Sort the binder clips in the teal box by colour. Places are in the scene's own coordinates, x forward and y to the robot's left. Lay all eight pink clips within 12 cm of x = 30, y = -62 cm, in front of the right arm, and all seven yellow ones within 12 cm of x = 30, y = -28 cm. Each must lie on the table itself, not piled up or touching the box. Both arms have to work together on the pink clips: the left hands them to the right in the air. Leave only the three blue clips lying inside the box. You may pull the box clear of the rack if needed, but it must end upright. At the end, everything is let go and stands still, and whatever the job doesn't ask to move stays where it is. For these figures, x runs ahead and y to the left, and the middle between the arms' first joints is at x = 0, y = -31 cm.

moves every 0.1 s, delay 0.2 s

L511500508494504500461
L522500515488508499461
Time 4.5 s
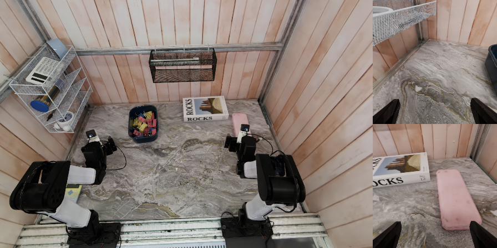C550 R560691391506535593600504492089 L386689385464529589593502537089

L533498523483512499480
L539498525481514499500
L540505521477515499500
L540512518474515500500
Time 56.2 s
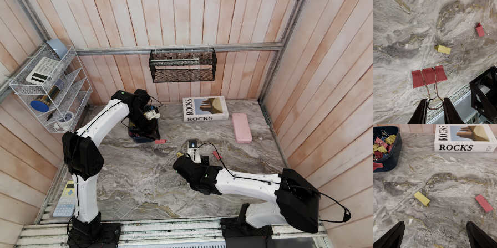C550 R500682355489556582599500513080 L462673374546588487586452483019

R476477501525488498500 L515485478486475496490
R477480499524488497500 L515485477486475496490
R477479498524488498500 L515486478486475496490
R476476498524487499500 L515486477486475495490
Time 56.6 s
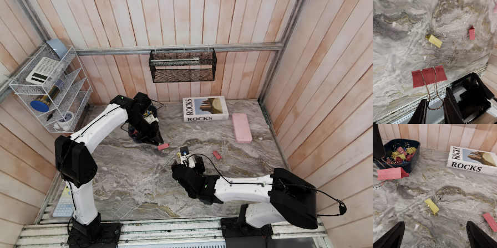C550 R493681354479540589596489527080 L467671367553584486585448510019

R476475498524487500500 L515486479486474495490
R477474500523487501500 L511488487490481496490
R475474500523486502500 L506490495495487497490
R474474506519488503500 L502493501498493499490
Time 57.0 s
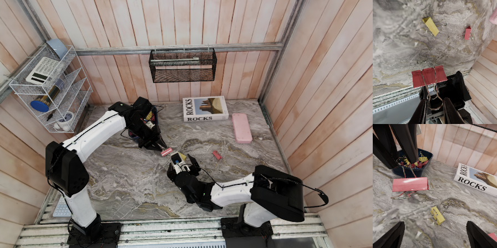C550 R486681353469527591589474537080 L471669359559580487578449536019

R476475510516490505500 L500496500500496500490
R481474510512493506500 L499496499
R485472513510496509500 L499496499
R488474513507497509500 L499496499
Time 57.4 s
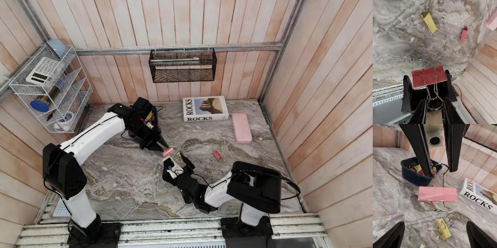C550 R479682354460517590582463544080 L473667359561578488574449543019

R490479513506498508500 L499497499
R492483511504499507500
R493485510504499507500
R494485509503499507500 L499502500
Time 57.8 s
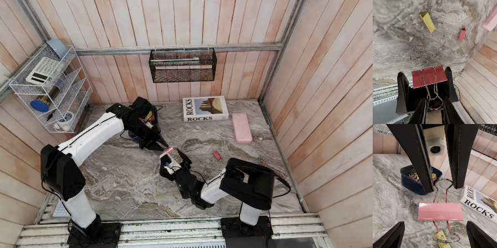C550 R476679358458513590582463544080 L473666358562578489573448544019

R495486510503499507500 L498502500
R495486509503499506500
R496487506503499506500
R497487504503499506500
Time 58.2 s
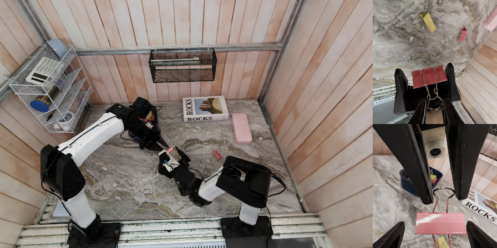C550 R475679361457512590582463544080 L472667358561578489574448544019

R498487502503500506500
R499486502503500506500
R499486502503500506500
R499486502503500506500
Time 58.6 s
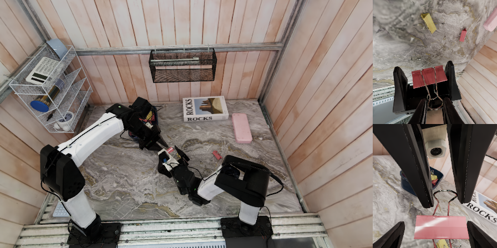C550 R474679361457512589582463545080 L472667358561579490574449544019

R500487502503500506463
R500489502503500505463
R500492501502500503480
R499495500501500502493
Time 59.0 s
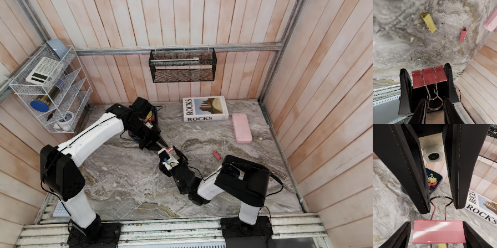C550 R474678362457510590583465544057 L472666358561579490574449544019

R499496500501500502493
R499496500501500502493
R499496500
R499496500
R499496500
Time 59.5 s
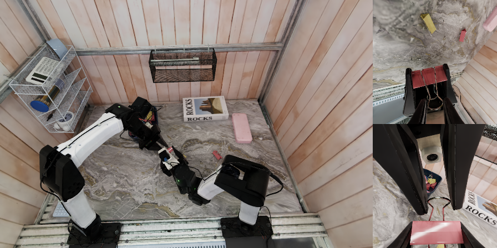C550 R474677362457509590583465543051 L472666358561579490574448543019

R499496500
R500496500
R500496500
R500496500
R500496500
R500497500
R500496500
R500497500
R500497500
R500497500
R500497500
R500497500
R500497500
R500497500
R499497500
R500497500
R500497500
R500498500
R500498500 L500501500499500500515
R500498500 L500501500499499500515
L492494504500500501511
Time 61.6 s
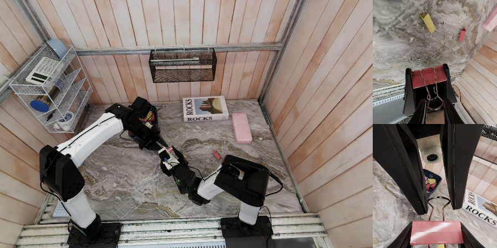C550 R474677362457508590583465543051 L472666358561578490574448543021

R501511499497500495490 L483487507
R512521498493500492490 L478487512503503505500
R523529496490500490490 L476490517505505507500
R535534500484500486490 L478500518507509511500
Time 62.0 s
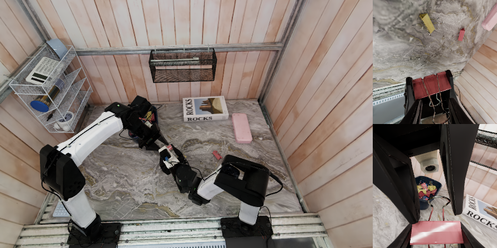C550 R473672362455502589585470544051 L471665360562578490574448543033

R542539505477500481490 L479508519509512513500
R543541508473498478490 L478513522510513515509
R543548507469496475490 L477515524511513515509
R542558504465495472490 L476516528512513515505
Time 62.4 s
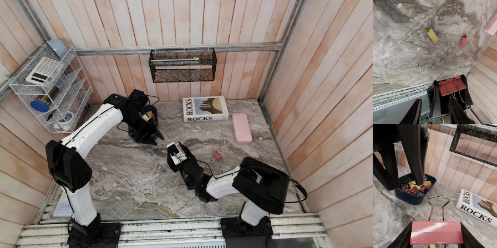C550 R483670365458509590586472543051 L466665366554583490580452535035

R540560502463494472490 L475517530512513515500
R541558498462493473490 L476516531513513516500
R542555495462493475490 L477515529513514516500
R543553492462492475490 L478513527513514516500
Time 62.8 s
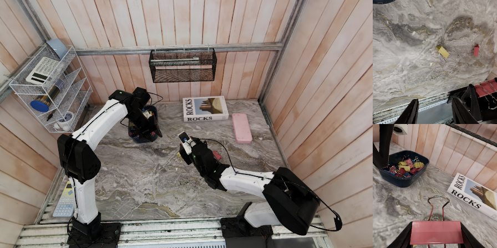C550 R496674372462534586582470548051 L461671375542590493589460521041

R543550489462492477490 L479511526512513516500
R544548488462492477490 L478511527512513516500
R544550486461492478490 L478512528512513516500
R545550483460492478490 L477513528512513516500
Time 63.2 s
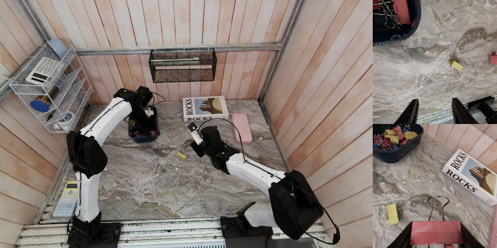C550 R509678379469559575577470556051 L457676383529596498596471506041

R545547481460492480490 L477512530513513516500
R545543480460492481490 L478512533514513516500
R545540478460492482490 L478511536515513516500
R545538476460493482490 L479511538515513515500
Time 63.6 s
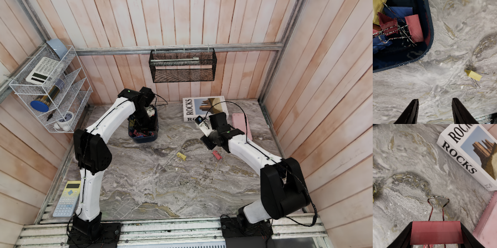C550 R523683385480580557572473564051 L452682388516599503598484492041

R545537474459493483490 L479510539515513515500
R531532469466494487490 L484504531512509511500
R531529467467494488490 L485503530512508511500
R529526465468495488490 L486502528512508510500
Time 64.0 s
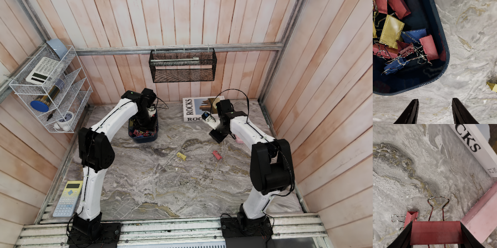C550 R535688391492593537568478570051 L447687396504599510598498479041

R530523471468496489490 L486502529512508510500
R525522469472497491490 L488502523509506508500
R521520465473497492490 L488505519507504508500
R518518463474496493490 L488505517506504508500
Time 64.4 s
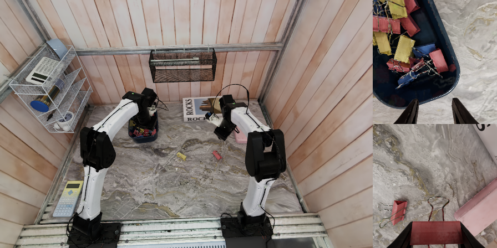C550 R543691393500597523565483574051 L445689402499598519596507471041

R518517467475497493490 L489505516506504507500
R518517468476497494490 L489505515506503507500
R516517467476498494490 L489505514505503506500
R515517467476498495490 L490503514505502506500
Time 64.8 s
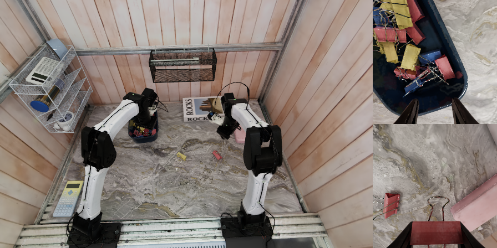C550 R547692394504599516564485576051 L444690405495597522594512468041

R514516467476498495490 L490503514505502506500
R514516467476498495490 L490503514505502506500
R511515465478498496490 L491502512504501505500
R508513464479498497490 L492502510503501504500
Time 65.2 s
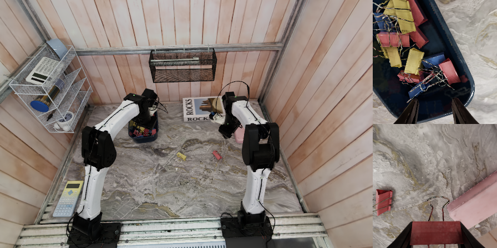C550 R550693395508599510563487576051 L443691407493597525592516465041

R506512464480498498490 L492501508503500503500
R505512465481498498490 L493500508503500503500
R505512466482498498490 L493499507503500503500
R505513466482498498490 L493498507503499503500
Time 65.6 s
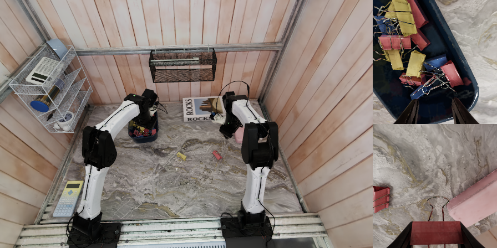C550 R551693395510599508563488577051 L442692408492596526592517464041

R504512467483498499490 L494498506503499502500
R503509471485499499490 L496499504
R502504475488499499490 L499499502
R501502479490499500490
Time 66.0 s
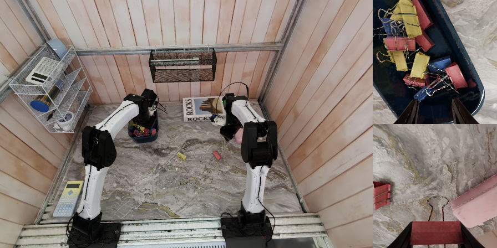C550 R552696392511599502562492578051 L441692409490596528592520465041

R500501484493500500490
R500501489495500500490
R500501494
R500501497
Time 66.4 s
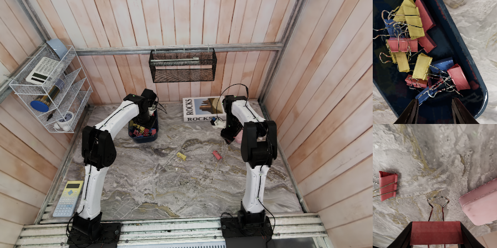C550 R552696388511599494561498579051 L440692410489595528592521465041

hold
hold
hold
hold
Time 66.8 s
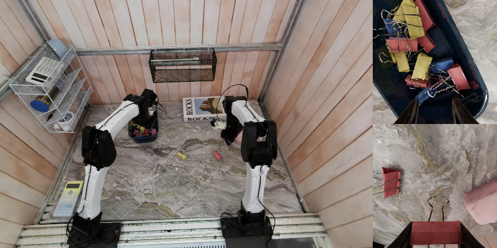C550 R553696386512599492561499579051 L440693410489595528592521465041

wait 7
R499503501 L498507503500499500500
R499507501 L496516505499498500500
R499510501 L497520507
R499511502 L497522508
R499511503 L497521506
R499511504 L498520503
R499511504 L499516502
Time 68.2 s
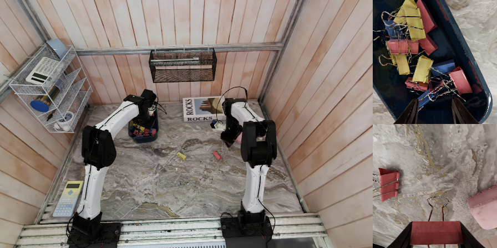C550 R553700385512599491561500579051 L440694411489595529592521466041

R499511504 L499514502
R499511505 L499514501
R499511505 L499514501
R499512505 L498517501
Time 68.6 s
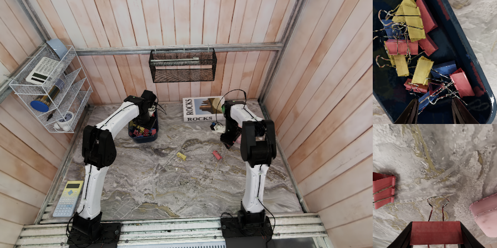C550 R553703385512599490561500579051 L440695411489595529592521467041

R499512504 L498517501
R499508504 L499511501
R499507504 L500507503
R499507504 L501505504
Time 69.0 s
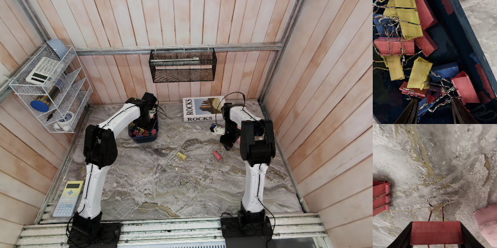C550 R553707385512599490561500579051 L439700411488596527592521466041

R499507503 L500506504
R499508503 L500507503
R499508503 L500508503
R499508503 L500507502
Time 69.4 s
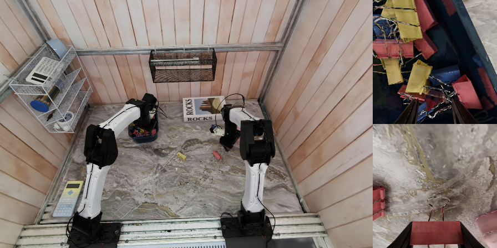C550 R553710385512599491561500579051 L439702412488595528592521467041

R499505503 L500505502
R499502503 L501502501
R499500504
R499500503
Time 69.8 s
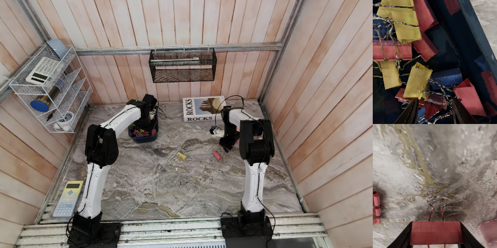C550 R553712385512599491561500579051 L439704413488595527592521467041

R499500502
R499499502
R499499502
hold
R500499501501500500514 L500500500501500499472
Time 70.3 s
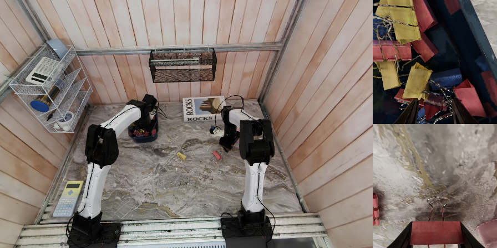C550 R552712386512599492561499579051 L439704413488596527592521467041

R500500501501500500513 L500500500501500499472
R500499501501500500510 L499500499500500500484
L499500498500500500489
L499500498500500500489
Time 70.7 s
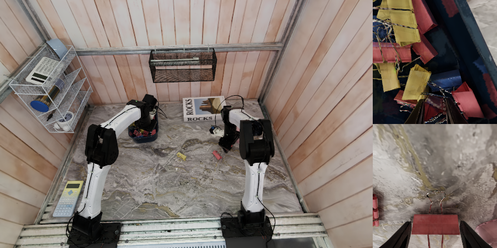C550 R552712386511599492561499579062 L439704413489595528592520467024

L499500498500500500489
R499484500 L494494496
R499469501 L490488494
R498464501 L489486493
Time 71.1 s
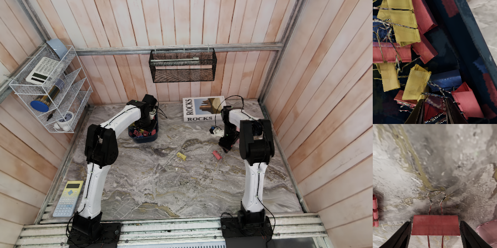C550 R552712386511599492561499579062 L439704413489595528592520467024

R498454497 L486480492
R498449489 L484473492
R499443483 L482466492
R499434477 L481452492
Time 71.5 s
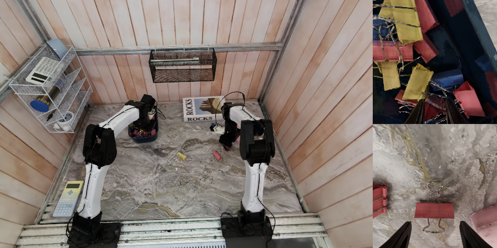C550 R552706386511599491561500579062 L438704413491595528593519467024

R499429470 L480440493
R499446475 L483440495
R499465483 L486445495
R499483490 L490455494
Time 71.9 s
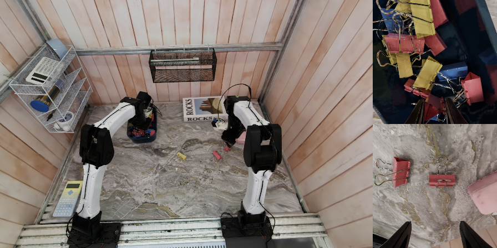C550 R553689381511599493562499579062 L433698412490596526593518467024

R499491494 L494462494
R498491497 L495465496
R498492498 L495466498503500501490
R498492500 L494467498503500500490
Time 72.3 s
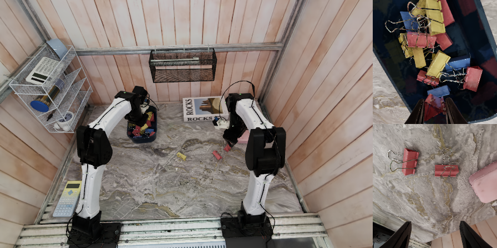C550 R553685378511599492562500579062 L431690411490596525592519467024

R498493500 L494469498503500500490
R499494501 L494475498
R500496500 L496478498
R501497501 L498480499
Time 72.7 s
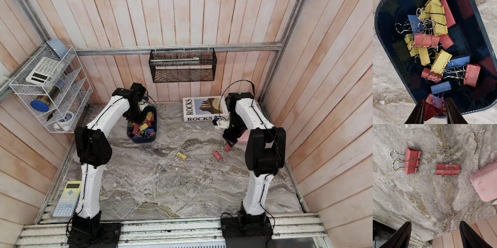C550 R553684377511599491562500578062 L430686411490596525592519467024

R501497500 L499482499
R501499500 L499482499
L499482499
L499484500503500500490
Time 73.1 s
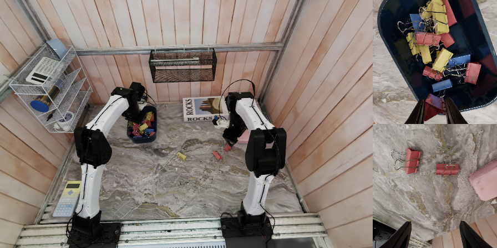C550 R553683377511599492562499578062 L429685410489596525592519467024

L499487500
L499489500
L499490500
L499493501
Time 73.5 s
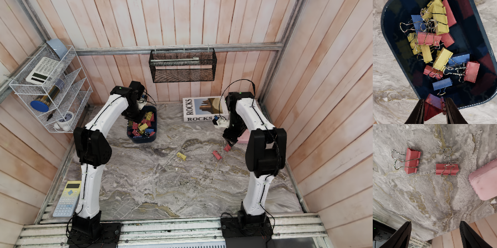C550 R553682377511599493562499578062 L429683410489596526592519467024

L499497501
hold
L500502500
L500502500
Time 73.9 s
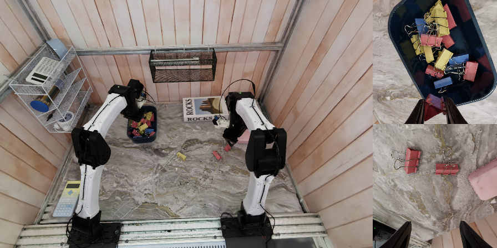C550 R553682377511599493562499579062 L429680410490596528592520467024

L500502500
L500502500
L501502500
L501502500
L501502500
L500502500
L500502500
L500502500
L500502500
L500502500
L500502500
R489497501504501507480 L508500497497499494490
R479495501508502514480 L517497493495499488490
R469491501512503520489 L524495490492498482490
R464488504515503523500 L528499487489497479490
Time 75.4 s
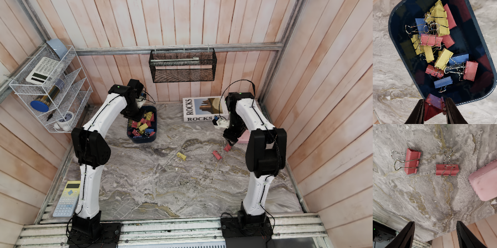C550 R552683377509599494562499578049 L430679410491596528593518467024

R461488507516504525500 L529505484486497478490
R459490509516504526500 L530510482484497477490
R458490510516503527500 L530509481484497477490
R457489511517503527500 L531506482485497476490
